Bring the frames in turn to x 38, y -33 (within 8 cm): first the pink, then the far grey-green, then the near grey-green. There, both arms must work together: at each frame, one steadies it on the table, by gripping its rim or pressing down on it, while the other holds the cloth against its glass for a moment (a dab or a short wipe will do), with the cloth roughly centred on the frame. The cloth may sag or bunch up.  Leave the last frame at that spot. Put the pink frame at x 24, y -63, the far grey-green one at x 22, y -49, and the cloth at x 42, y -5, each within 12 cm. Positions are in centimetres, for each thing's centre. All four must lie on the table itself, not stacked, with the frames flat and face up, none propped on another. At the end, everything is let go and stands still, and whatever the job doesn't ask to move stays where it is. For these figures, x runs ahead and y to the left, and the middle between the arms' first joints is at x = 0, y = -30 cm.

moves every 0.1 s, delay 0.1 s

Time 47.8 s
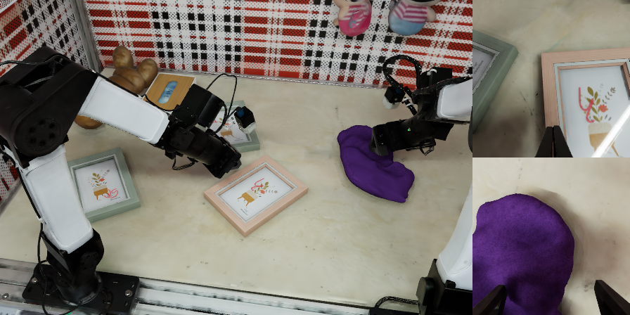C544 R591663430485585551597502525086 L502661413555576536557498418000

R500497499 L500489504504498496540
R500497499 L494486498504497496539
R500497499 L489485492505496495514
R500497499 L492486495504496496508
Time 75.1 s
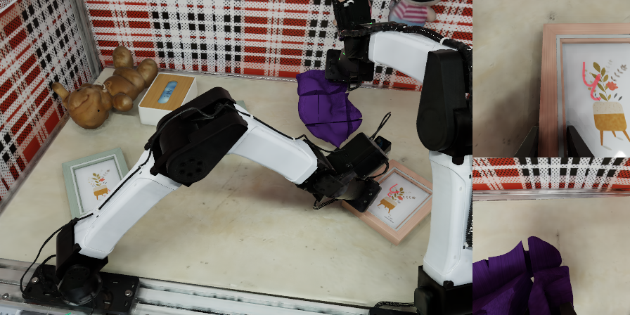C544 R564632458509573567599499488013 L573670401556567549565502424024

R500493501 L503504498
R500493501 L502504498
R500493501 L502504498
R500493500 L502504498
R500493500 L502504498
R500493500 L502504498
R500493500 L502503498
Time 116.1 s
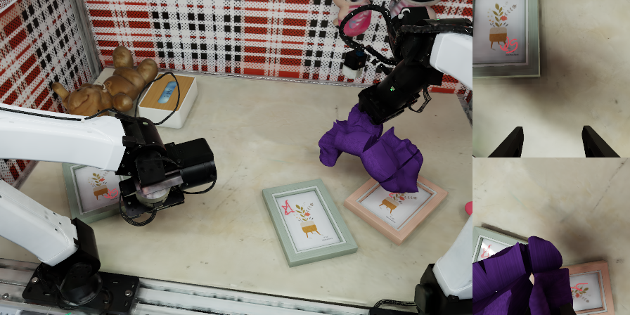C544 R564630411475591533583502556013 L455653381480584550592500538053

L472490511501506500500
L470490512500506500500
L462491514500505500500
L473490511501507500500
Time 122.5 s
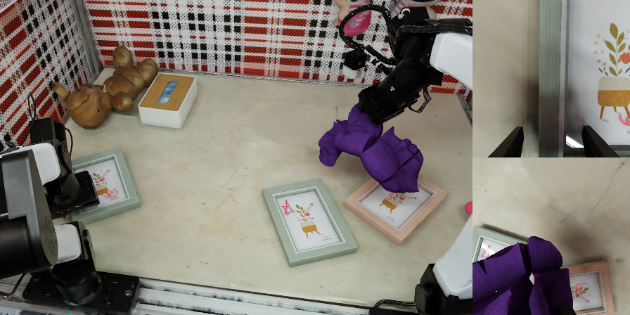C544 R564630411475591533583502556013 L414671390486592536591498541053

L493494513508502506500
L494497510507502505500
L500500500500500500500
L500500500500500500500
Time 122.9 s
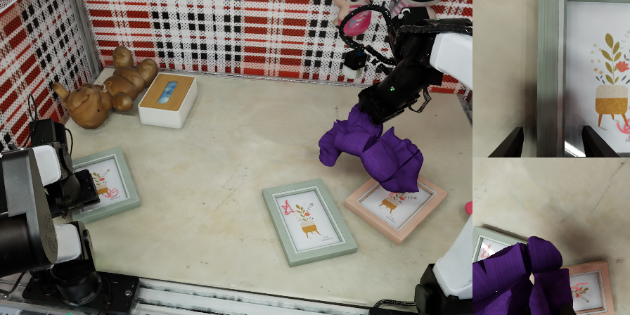C544 R564630411475591533583502556013 L414671392485591540591497541053

L499498499
L499497499
L499496498
L499496498
L499496498500501502460
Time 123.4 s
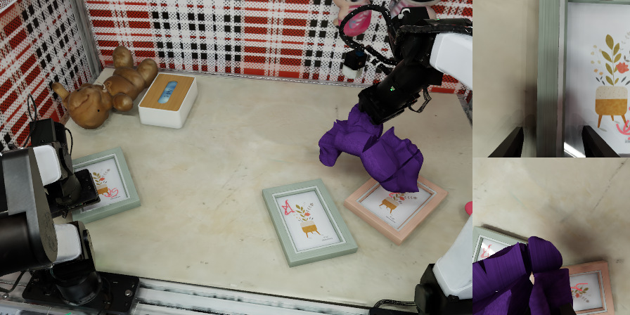C544 R564630411475591533583502556013 L414671392485591539591496542053

L499496498500501502460
L497496498499501503465
L498497497499502503477
L498497497499502503477
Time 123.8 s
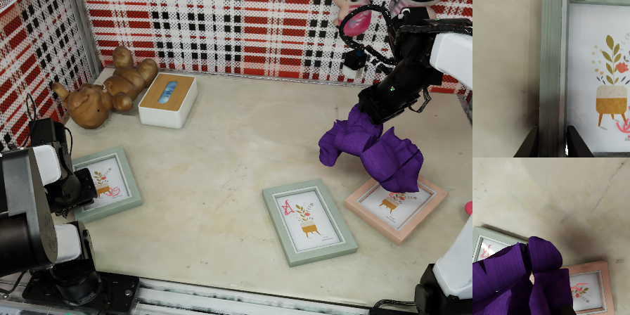C544 R564630411475591533583502556013 L414671392487591540590495542024

L498497497499502503477
L498497497499502503490
L498497497499502503490
L498497497499502503490
L498498497499502502490
L498498497499501502490
L498498497499501502490
L498498498499501502490
L497499498
L497499498
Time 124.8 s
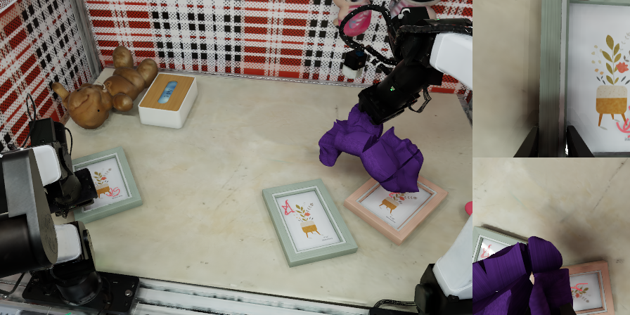C544 R564630411475591533583502556013 L414671392487591540591495542025

L497498498
L497499498
L497498499
L497498499499501502490
L497499498499501502490
L497498499
L497498499499501502490
L497498499499501502490
L497498499
L497498499499501503490
L497498499499501503490
L497498499
L497498499
L497498499
L496498498
L496498498
L497491498
L497483499
L499469500
L502457504501501502490
L502457508503501502490
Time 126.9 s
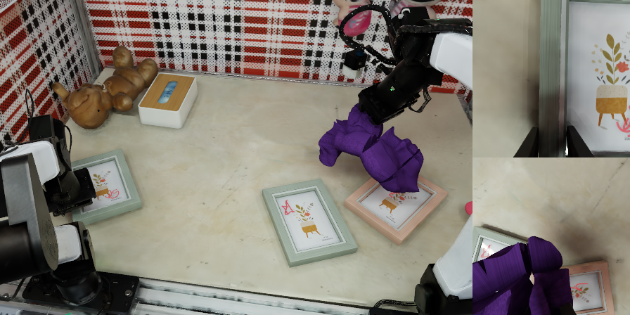C544 R564630411475591533583502556013 L415667388487594533591498542025

L513460518507502502490
L525466524508503501490
L526472526509502501490
L528476529510499500490
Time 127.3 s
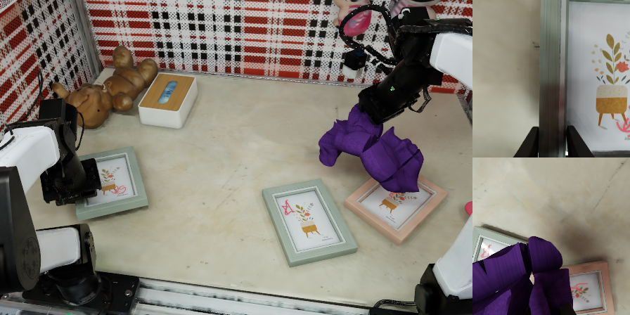C544 R564630411475591533583502556013 L423661389489595531595501531025

L529480532511497500490
L536482536512498499490
L528481535513496498490
L529479538515495497490
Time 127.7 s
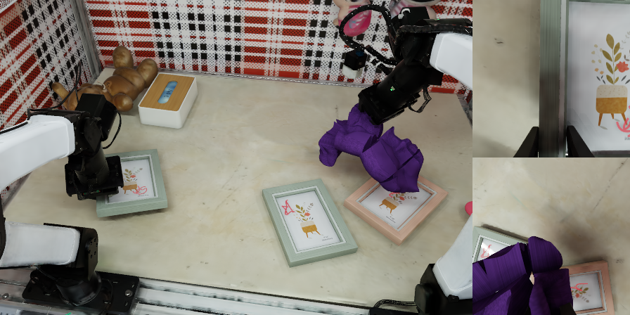C544 R564630411475591533583502556013 L433661390489596527597505525025

L534479542516495497490
L543479545516498496490
L537480542516497495490
L537480541516496494490
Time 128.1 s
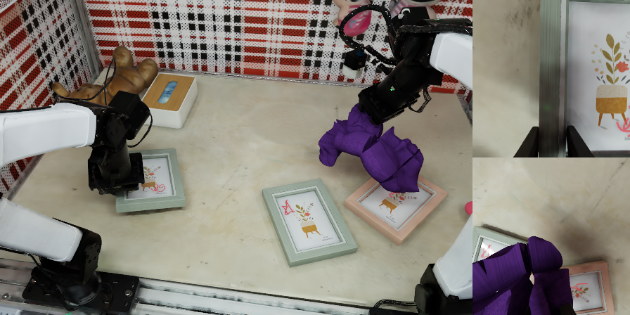C544 R564630411475591533583502556013 L442662394488595527597506521025

L541481541516497494490
L548482543515499494490
L542481540515498493490
L542481540514498492490
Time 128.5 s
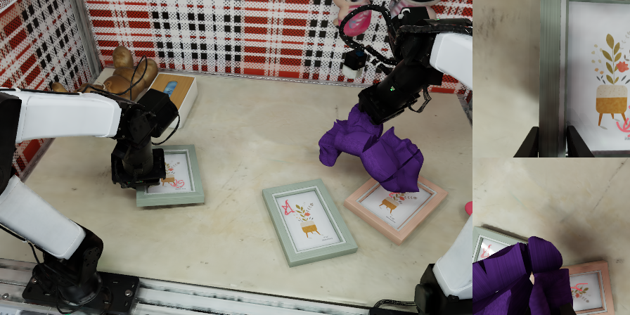C544 R564630411475591533583502556013 L453662399488595529598507518025

L545481539514498493490
L552483540513500493490
L545483536513499492490
R497502503499500501490 L544483536513499492490
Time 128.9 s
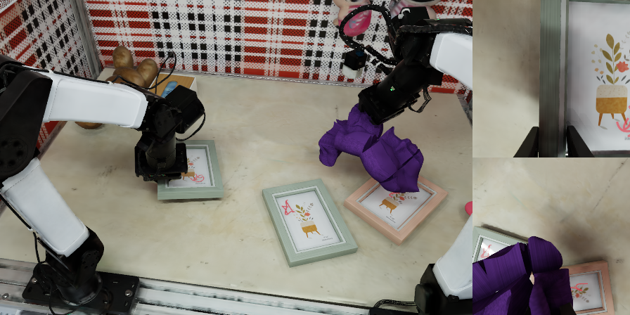C544 R564630411475591533583502556013 L463662403489595530599507514025

R494505507498501502490 L546483536512499492490
R491507510497501503490 L554484538512501493490
R491504509498501503490 L547484533511500492490
R485506515496501506490 L547483533511500492490
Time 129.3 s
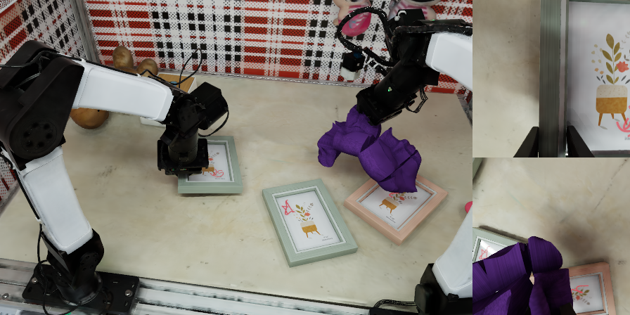C544 R564633413475592531583504556013 L474663408491594532599506510025

R478508521494501509490 L548484533511500492490
R471513526491501511490 L555485535510501492490
R474513517491500510490 L546485529510501492490
R472514515490500510490 L545485528509501492490
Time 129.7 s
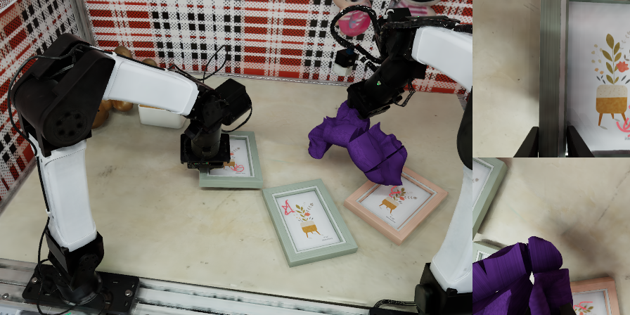C544 R559637422470591527583512554013 L486663413493594533600505506025

R470513516489501512490 L546485528509501493490
R466515522488501513490 L554487531508502492490
R470514514489500511490 L546487527508501492490
R470516511487500511490 L537491523508500493490
